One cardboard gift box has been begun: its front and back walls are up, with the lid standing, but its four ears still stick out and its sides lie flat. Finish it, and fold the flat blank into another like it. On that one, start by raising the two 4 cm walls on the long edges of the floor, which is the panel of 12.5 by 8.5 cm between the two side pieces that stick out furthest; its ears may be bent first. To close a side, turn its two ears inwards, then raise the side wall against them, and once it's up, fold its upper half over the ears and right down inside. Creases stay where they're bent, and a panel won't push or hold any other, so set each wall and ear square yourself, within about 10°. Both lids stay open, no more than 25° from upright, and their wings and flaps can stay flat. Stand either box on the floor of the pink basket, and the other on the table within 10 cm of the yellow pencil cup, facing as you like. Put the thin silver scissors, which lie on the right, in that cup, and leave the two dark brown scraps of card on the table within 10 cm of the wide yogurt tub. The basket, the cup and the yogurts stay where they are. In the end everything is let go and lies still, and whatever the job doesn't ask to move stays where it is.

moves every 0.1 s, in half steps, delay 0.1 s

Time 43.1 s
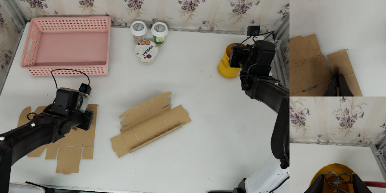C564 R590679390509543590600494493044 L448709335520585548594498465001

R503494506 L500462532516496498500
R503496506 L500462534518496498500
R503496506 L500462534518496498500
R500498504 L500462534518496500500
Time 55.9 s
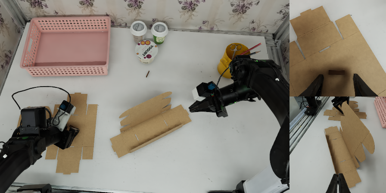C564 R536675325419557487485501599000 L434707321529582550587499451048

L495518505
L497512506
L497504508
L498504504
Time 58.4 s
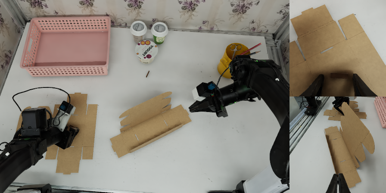C564 R536675325419557487485501599000 L433709322528581552588500453044

L502502498498502500491
L503502496496502498491
L503500496498502498491
L503500496498502498491
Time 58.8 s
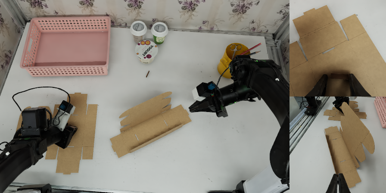C564 R536675325419557487485501599000 L433709323527581552588500453031

L505500495498502498491
L505500495498502498491
L503500496498502498495
L502502496498500498492
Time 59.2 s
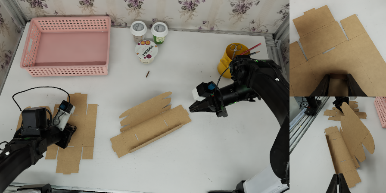C564 R536675325419557487485501599000 L433709323528581552588500453025

hold
L502480498
L502460498
L500462500
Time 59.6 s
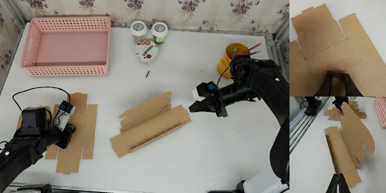C564 R536675325419557487485501599000 L433709321528582550588498453019

L499464512508500501500
L499470524512500501500
L498470532516500500500
L497466539520500502500
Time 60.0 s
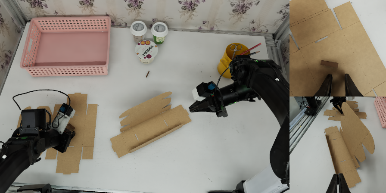C564 R536675325419557487485501599000 L433709317528586543588494453019

L499464542522500501500
L501466540520500502500
L498472534518500500500
L499482522512500501500
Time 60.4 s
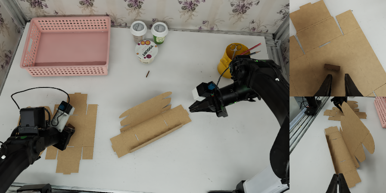C564 R536675325419557487485501599000 L433706320528583548588497453019

L499492510
hold
hold
hold
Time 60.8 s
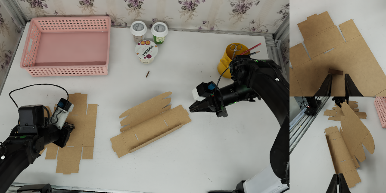C564 R536675325419557487485501599000 L433704322528581551588499453019

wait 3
L500502496
hold
L500502496
L502504496
L502504496
L502504496
L500504496
L500504496
L500504496
L500504502500510498529
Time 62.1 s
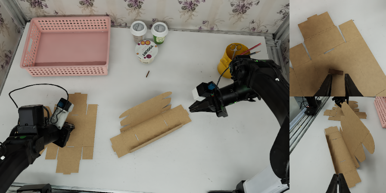C564 R536675325419557487485501599000 L433704322528581552588500453019

L501506506502520498529
L499506510502528498516
L502502516506534497500
L504500518508528497500
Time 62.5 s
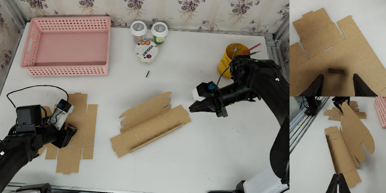C564 R536675325419557487485501599000 L433706322532581548585498447048

L508504513508520497500
L507506509506512499500
L505510507506508499500
L503516506504506500500
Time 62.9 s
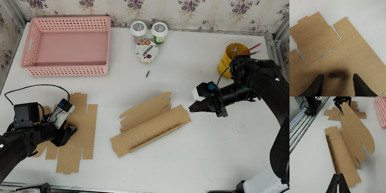C564 R536675325419557487485501599000 L433707323537580547580498440048

L502522502
L502522498
L502516498
L502510498
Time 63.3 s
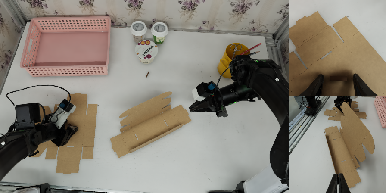C564 R536675325419557487485501599000 L433709324538580547579499439048

L502508498
L502510496
L501510494
L501508494
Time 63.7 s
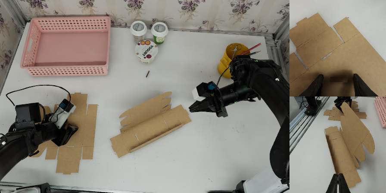C564 R536675325419557487485501599000 L433709324538579548579499439048

L502504496
L502504498
L500504498
L500504498
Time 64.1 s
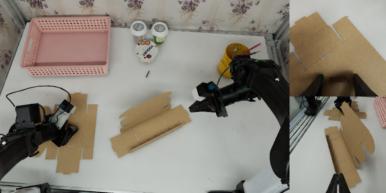C564 R536675325419557487485501599000 L433709324538579548579499438048

L500504496
L500504496
L500504496
L500504496
L500504496
L500504496
L500502496
L500502496
L500502496
L500502496
L500502496
L500502496
hold
L498502498500498502495
L498504496502498504495
L498504496502498504491
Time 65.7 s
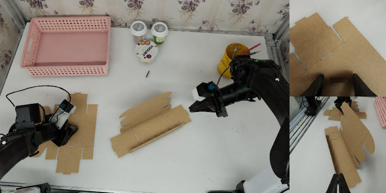C564 R536675325419557487485501599000 L433709325538579549579500438043

L498502496500498504491
L496502497500498502491
L496504497498498502491
L496504497498498504491
